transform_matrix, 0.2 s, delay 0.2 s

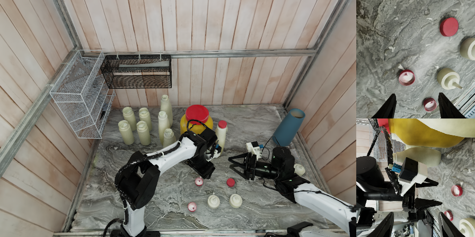R 255 -84 184, 34 91 -23, 0 -24 -97, 62. L 254 26 98, -4 -24 -97, -74 -64 19, 58. Camera -139 101 911, 66 4 -75, 3 -100 -3
right matrix: 0.942 0.000 0.335 0.255 -0.325 -0.239 0.915 -0.084 0.080 -0.971 -0.225 0.184; gripper: 0.062
left matrix: 0.668 -0.743 -0.037 0.254 -0.728 -0.642 -0.241 0.026 0.155 0.188 -0.970 0.098; gripper: 0.058

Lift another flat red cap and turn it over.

right matrix: 0.989 0.032 0.145 0.211 -0.142 -0.063 0.988 -0.082 0.040 -0.998 -0.058 0.192; gripper: 0.061
left matrix: 0.684 -0.729 0.005 0.253 -0.729 -0.684 -0.005 0.036 0.007 0.000 -1.000 0.056; gripper: 0.056
